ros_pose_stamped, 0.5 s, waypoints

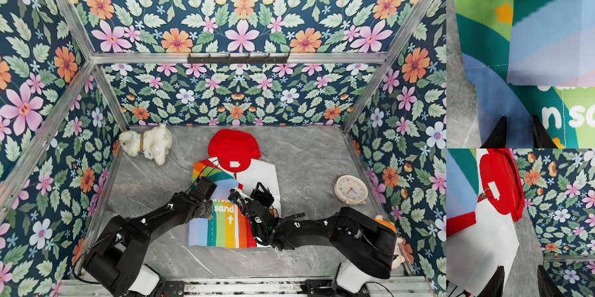R 325 -59 111, 96 -4 -28, 25 -35 91, 38. L 278 159 39, 38 -4 -92, -11 -99 0, 27. Camera -94 77 902, 61 -1 -79, -1 -100 0
right_pose: {position: {x: 0.3254, y: -0.0587, z: 0.1106}, orientation: {x: 0.661, y: 0.448, z: 0.485, w: 0.356}}
right_gripper: {position: 0.0381}
left_pose: {position: {x: 0.2778, y: 0.1586, z: 0.0387}, orientation: {x: 0.979, y: -0.052, z: 0.195, w: 0.012}}
left_gripper: {position: 0.0267}

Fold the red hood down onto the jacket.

right_pose: {position: {x: 0.3540, y: -0.0970, z: 0.1156}, orientation: {x: 0.795, y: 0.363, z: 0.441, w: 0.202}}
right_gripper: {position: 0.0476}
left_pose: {position: {x: 0.2493, y: 0.1562, z: 0.0335}, orientation: {x: 0.982, y: -0.047, z: 0.181, w: 0.005}}
left_gripper: {position: 0.0000}
